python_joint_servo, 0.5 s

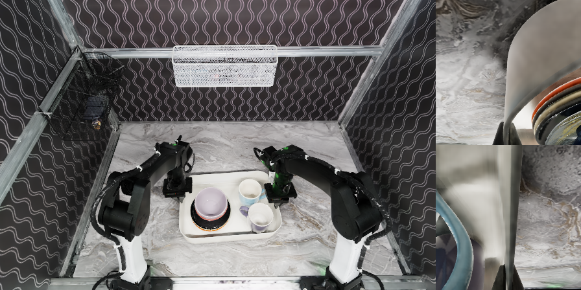R joints 26 109 81 -73 -5 21, 268 -159 65, -21 -1 -98, 8 -100 0, 4. L joints -18 109 80 -70 5 -20, 291 199 64, -20 -2 -98, 6 -100 1, 3. Camera -107 57 894, 62 0 -78, 0 -100 0
right.servo_j([0.456, 1.907, 1.408, -1.266, -0.083, 0.375])
right.gripper.move(0.004)
left.servo_j([-0.310, 1.909, 1.394, -1.229, 0.079, -0.344])
left.gripper.move(0.003)

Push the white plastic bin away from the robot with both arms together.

right.servo_j([0.373, 2.015, 1.582, -1.298, -0.051, 0.286])
right.gripper.move(0.000)
left.servo_j([-0.317, 2.058, 1.635, -1.294, 0.062, -0.378])
left.gripper.move(0.000)
